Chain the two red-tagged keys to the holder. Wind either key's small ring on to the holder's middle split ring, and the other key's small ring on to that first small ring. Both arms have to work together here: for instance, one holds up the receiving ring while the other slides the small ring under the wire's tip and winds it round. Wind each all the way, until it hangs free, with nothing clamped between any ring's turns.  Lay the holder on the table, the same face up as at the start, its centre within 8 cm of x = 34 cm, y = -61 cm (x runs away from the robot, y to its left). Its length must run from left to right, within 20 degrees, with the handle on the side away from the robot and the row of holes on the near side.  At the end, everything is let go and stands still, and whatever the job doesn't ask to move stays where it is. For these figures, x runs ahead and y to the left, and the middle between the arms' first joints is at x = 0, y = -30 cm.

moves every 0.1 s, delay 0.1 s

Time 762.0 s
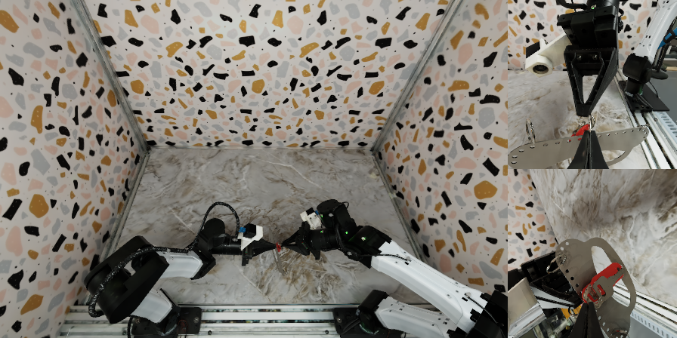C550 R524680325423562515557578473002 L518680323600507498498497400001

R499497497498496500499 L499500505
R499497498498497500499 L499500506
R499498497498497500499 L499501506
R499498496 L499501504
R499499496 L499501503
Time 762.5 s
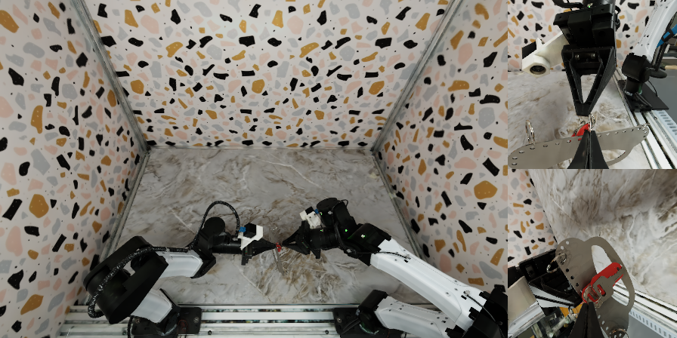C550 R524679325423563513558577474002 L518679323600508497497498400001

R499499496 L499502503
R499500497 L499502503
R500500497 L499502504
R500500498 L499502504
L499502503
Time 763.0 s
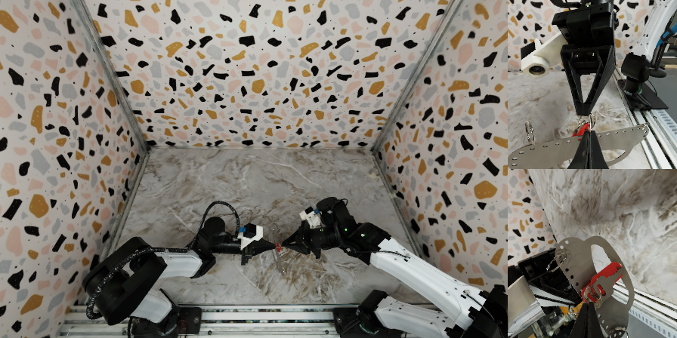C550 R524679325423562512558577474002 L518679323600508497497499400001

L499502503
L499502503
L499502503
L499502503
L500502503
R500501497499496499499 L500503502500499502500
R500502496498492499499 L500504500500501502500
R499503494496489498499 L500504499501502503500
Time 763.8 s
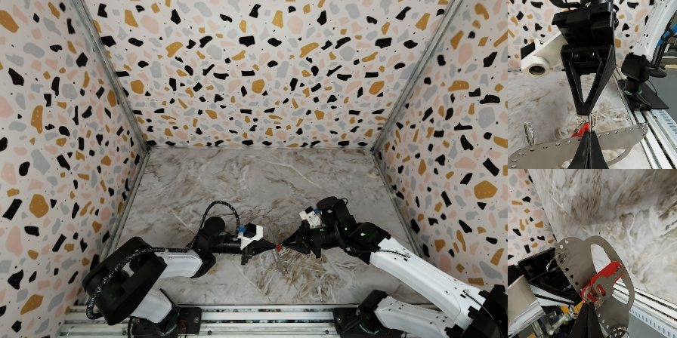C550 R524679325423563511559577474002 L518679323600508497497499400001

R499503491495486498499 L500505497501504503500
R499503488494485498499 L500505494502505503500
R500503486494484497499 L500505491502507503500
R500503483493483497499 L500505489502508502500
R500503482492483497499 L500504488502509502500
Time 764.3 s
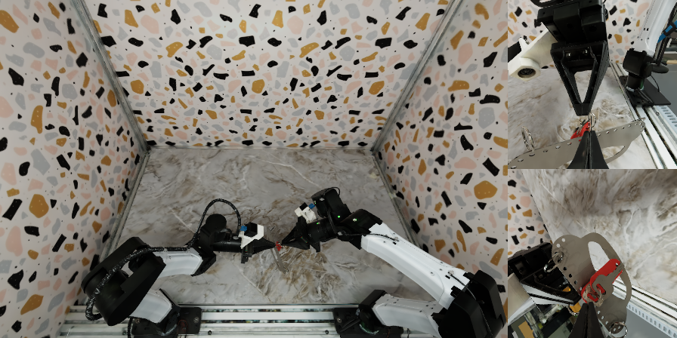C550 R524680326425567497566573479002 L518680324599511496496500400001

R500503481490483497499 L500505488502509502500
R501504480489483497499 L501505487502509503500
R501503479488483497499 L501505487502510502500
R501503477487484497499 L501504486502510502500
R501502477486485496499 L501503486502510502500
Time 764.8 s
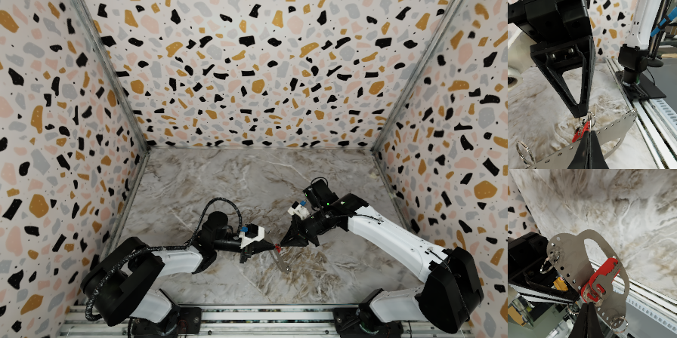C550 R523681326432570481573567486002 L518682323599514491491502400001

R502502476485485496499 L502503485503511502500
R501501476484485495499 L502502486503510501500
R500501478485486495499 L503499487504510500500
R500500479487490497499 L503498488503509499500
R501499479490493499499 L503497488502508499500
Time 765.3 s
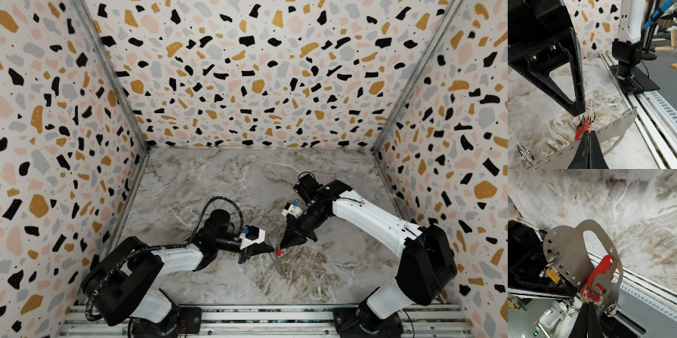C550 R523683324440572465578561490002 L517684322597518486486503401001

R501498480491496500499 L503496489502507498500
R501499482492497499499 L503496490502506498500
R501499483492498499499 L503496491501505499500
R501499483492498499499 L504496491501505499500
R501499485492498499499 L504496493501504499500
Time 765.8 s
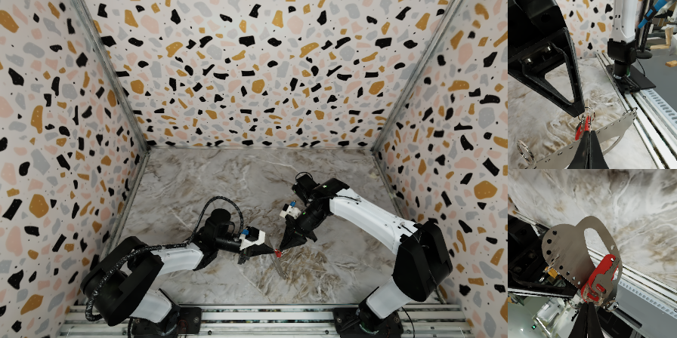C550 R523683322441571461579561492002 L517684320597518482482503402001

R500499487493499499499 L503497495502503499500
R499500491495499500499 L502497499
R499500494496500500499 L501497502
R499500496497500501499 L501498503
R499500497 L501498504
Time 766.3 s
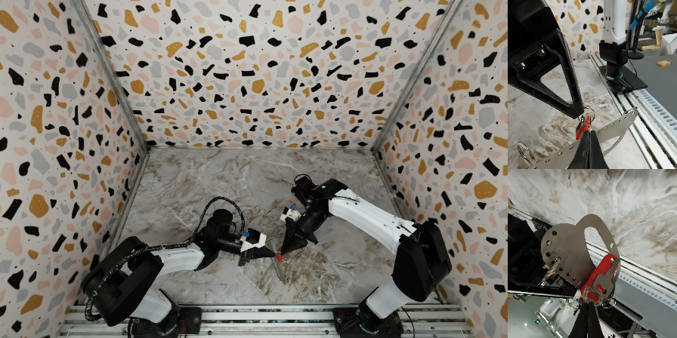C550 R523682320442570457580560490002 L518683318596517478477503403001

R499500498 L501498505502497499500
L501498505501497499500
L501498505501497499500
L501498505501497500500
R499502498498498501499 L501499505503498499500
R499503497498497501499 L501499505505498499500
R499504497497496501499 L502499505508499499500
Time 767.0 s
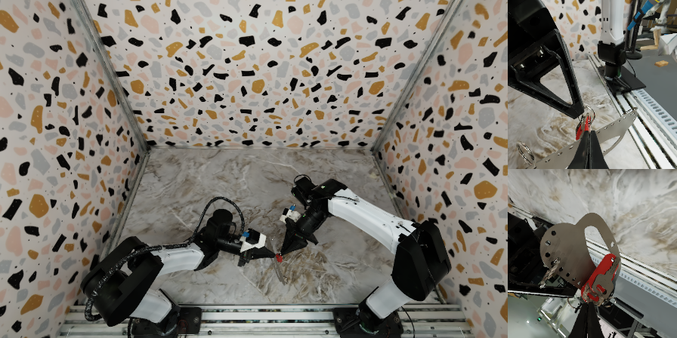C550 R523682319442568456579560489002 L518683317596517477476503403001

R499503497497495501499 L502499505510499498500
R499503497497495500499 L502498506511500498500
R499502497497494500499 L502496506512500497500
R500502496497494500499 L503496506513501497500
R500502496497494501499 L503495506513501497500
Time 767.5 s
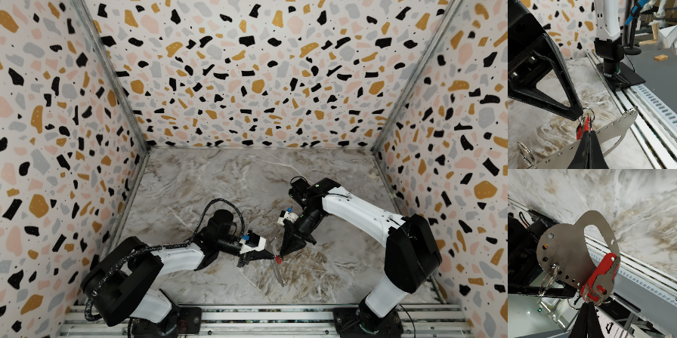C550 R522684318444566449579560491002 L517685316595519476474509404001

R500502495498494501499 L503494506513502497500
R500502495497494500499 L503494506513502496500
R500501496498495499499 L503493506511501496500
R501500496498497499499 L503493507510499496500
R501500497 L504493508508499497500
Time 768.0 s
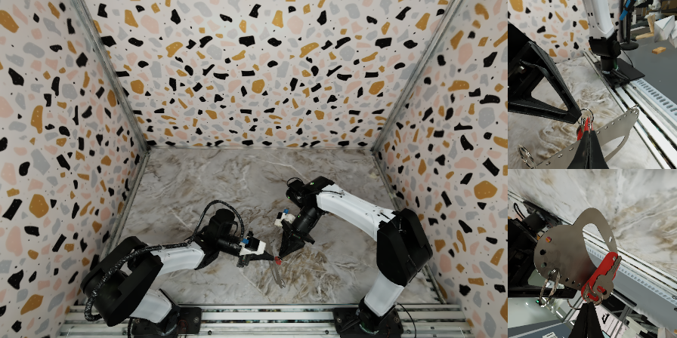C550 R522685318446563444579561493002 L517685315594520473470516406001

R501500498 L504493509507498497500
R501500498 L504493509506498497500
R501500498 L504493509505498497500
R501500498 L504493509505497498500
L504493509505497498500
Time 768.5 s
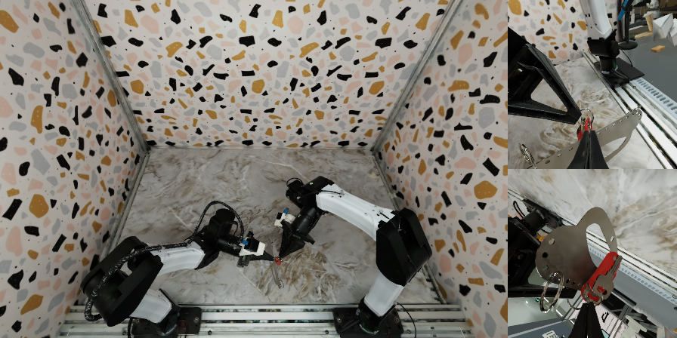C550 R522685317446563444579561493002 L517685315594520473469517406001

L504494509505497498500
R501501499 L504493509505497498500
R502502499 L504493509505497498500
R502503499 L504493509504497498500
R503503499 L504494509504497498500
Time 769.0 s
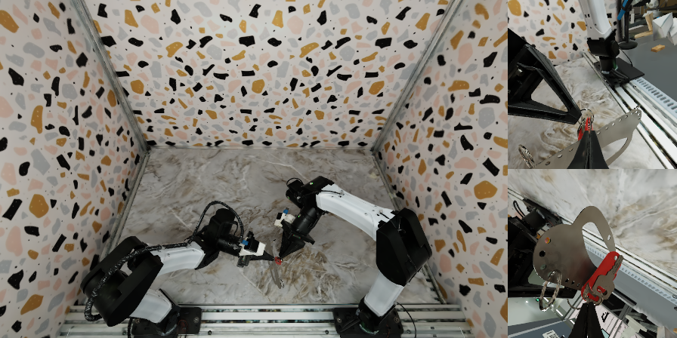C550 R522685317446563444579561493002 L517685315594520473469518407001

R503504499 L504494509504497498500
R504504499 L504494509504497498500
R504505499 L504494509504497498500
R503505499 L504494509504497498500
R503505500 L504494509504497498500
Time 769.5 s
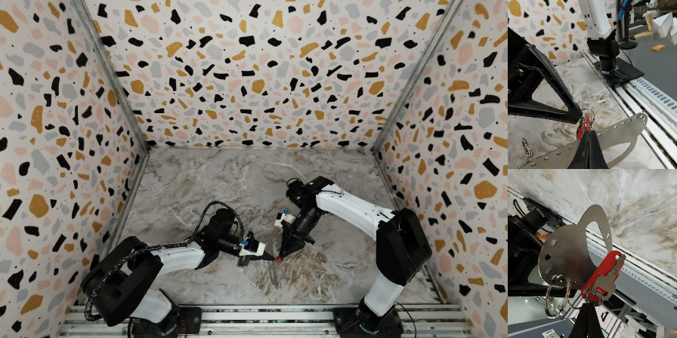C550 R522684317446563444578562494002 L517685315594520473469519407001

R503505500 L504494509504497498500
R503505500 L504494509504497498500
R503505500 L504494509503497498500
R503505500 L503494509503497498500
R503505500 L503494509503497498500
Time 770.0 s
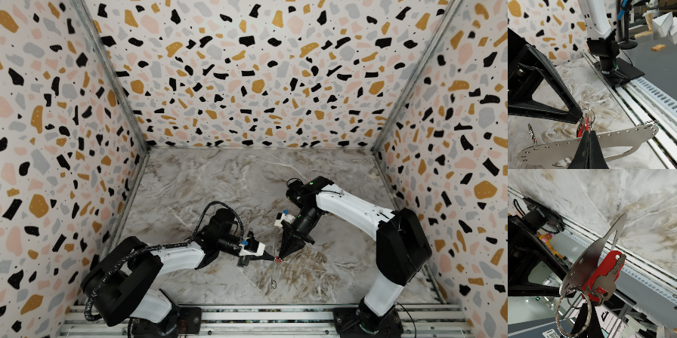C550 R522684317446562443578562493002 L517685315594520473469519407001

R503505500 L503494509503497498500
R503505500 L503494509503497498500
R503505500 L504494509503497498500
R503505500 L504494509503497498500
R504506500 L503494509503497498500
R504506499 L503494509503497498500
R505507499 L503494509503497498500
R505507499 L504494509503497498500
R505507499 L504494509503497498500
R506508499 L504494509503496498500
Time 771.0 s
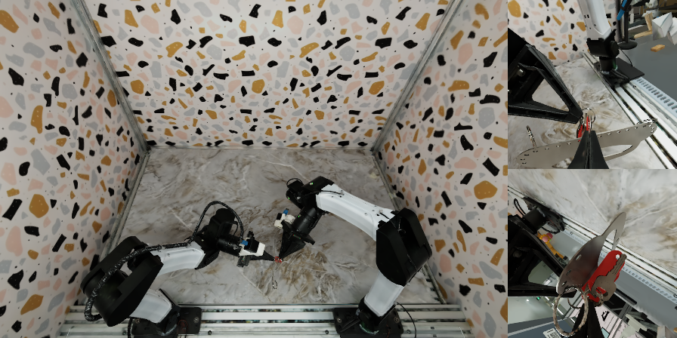C550 R522684317446562443578562493002 L517685315594520473469519407001

R506508499 L504494510503496498500
R506508499 L504494510503496498500
R506507500 L503494510504496498500
R506507500502499498499 L503494510504496498500
R506507500502499498499 L503494511504496498500
R506507500502499498499 L503494511504496498500
R506507500502499498499 L503494511504496498500
R506507500502500498499 L503494511504496498500
R506506501501500496499 L503494510503496498500
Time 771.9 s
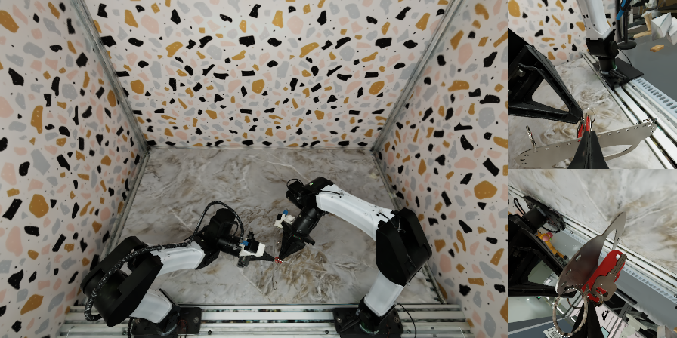C550 R522684316446561443578562493002 L517685315594520472468519407001

R506504502501501495499 L504494509502497497500
R506503503500502494499 L504494508502497497500
R506501503500503492499 L504495507502498497500
R505500504500503492499 L504495506501498497500
R505500506500504491499 L503496506501498497500
R505501503500504489499 L503498504499499497500
R504503501500505487499 L503500502497499497500
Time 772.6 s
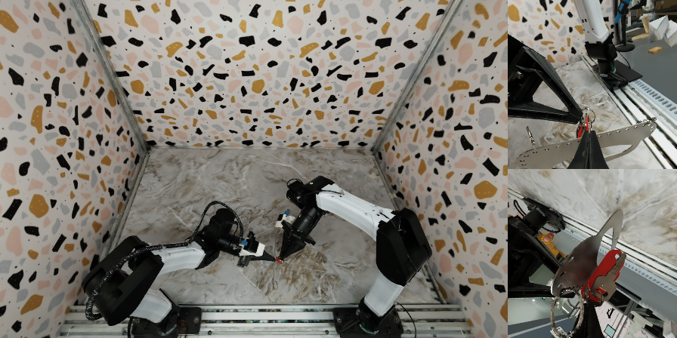C550 R522683316446561442580558487002 L518684314594518470467520408001

R504504499500505485499 L503502500496500497500
R504504498501505484499 L502503498495500497500
R504504497501505484499 L502502497496500497500
R504503498501505484499 L502502497496500497500
R504502498502505485500 L502501498496499497500
